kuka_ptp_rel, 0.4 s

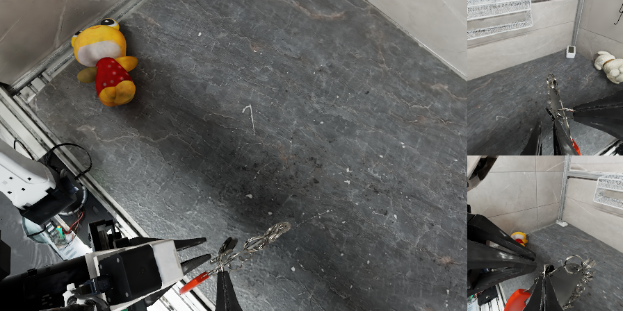R joints 82 49 56 -18 27 4, 120 -16 368, 57 80 -18, 82 -58 1, 1. L joints -98 69 80 -58 -63 -40, 120 29 365, 84 -42 -35, -46 -89 -5, 14. Camera 145 -2 750, 19 18 -97, 70 -71 0

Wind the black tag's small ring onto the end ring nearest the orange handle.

R: PTP_REL {A1 0.27, A2 0.08, A3 0.26, A4 -0.40, A5 0.37, A6 0.11}
R: GRIP(0.0)
L: PTP_REL {A1 0.23, A2 0.65, A3 1.41, A4 -1.76, A5 0.81, A6 -0.55}
L: GRIP(14.1)
